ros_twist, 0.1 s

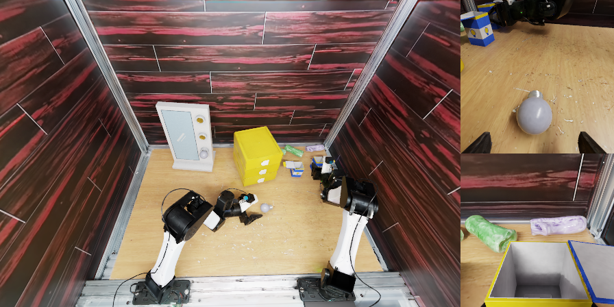R 569 -450 46, 99 2 -16, 2 -100 0, 49. L 314 -77 46, 22 -94 -28, -97 -23 0, 76. Camera -76 60 882, 66 -2 -75, -2 -100 1

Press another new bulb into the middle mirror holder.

right_twist: {linear: {x: 0.002, y: 0.004, z: 0.005}, angular: {x: 0.00, y: 0.00, z: 0.00}}
right_gripper: {position: 0.047}
left_twist: {linear: {x: 0.000, y: 0.000, z: 0.000}, angular: {x: 0.00, y: 0.00, z: 0.00}}
left_gripper: {position: 0.076}
